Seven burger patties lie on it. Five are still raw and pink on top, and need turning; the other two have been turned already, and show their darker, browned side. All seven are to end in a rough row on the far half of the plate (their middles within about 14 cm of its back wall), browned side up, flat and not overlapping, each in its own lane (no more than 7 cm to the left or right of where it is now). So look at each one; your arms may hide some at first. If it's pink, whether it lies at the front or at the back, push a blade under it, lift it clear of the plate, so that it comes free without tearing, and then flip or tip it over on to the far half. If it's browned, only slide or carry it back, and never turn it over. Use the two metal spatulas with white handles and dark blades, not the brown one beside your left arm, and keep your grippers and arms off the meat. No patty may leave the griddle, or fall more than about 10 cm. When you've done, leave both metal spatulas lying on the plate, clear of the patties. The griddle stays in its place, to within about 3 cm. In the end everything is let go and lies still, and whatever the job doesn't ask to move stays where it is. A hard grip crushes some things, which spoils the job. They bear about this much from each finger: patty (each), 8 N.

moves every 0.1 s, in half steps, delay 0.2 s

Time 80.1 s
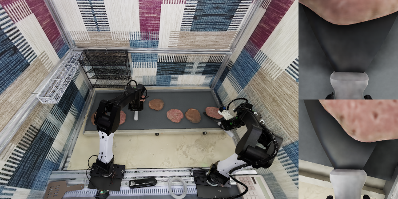C550 R626691352495596527596497529031 L475694387496599512600504503031

R490504468487498504490 L501492525501504494490
R491504470489498504490 L502492523501502494490
R493504472489500504490 L502492521
R491504472489498504490 L503492515
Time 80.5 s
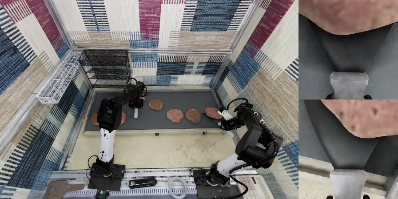C550 R625691351495597526596497529031 L475694391496599511600504502031

R491502472489498504490 L506494513
R491504470489500504490 L504492513503502494490
R491502470491500504490 L505492517503502494490
R491504470491500504490 L503492515503502494490
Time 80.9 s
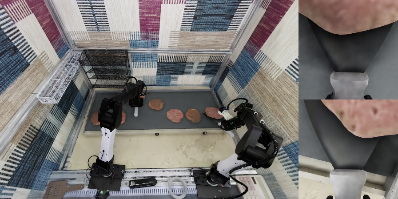C550 R626691351495597526595497530031 L475693393496599511600503502031

R491504470491500504490 L503492515503502494490
R491504470491500504490 L502494513505502495490
R491504470491500504490 L502492511505502495490
R491504472491500504490 L502492511505502495490
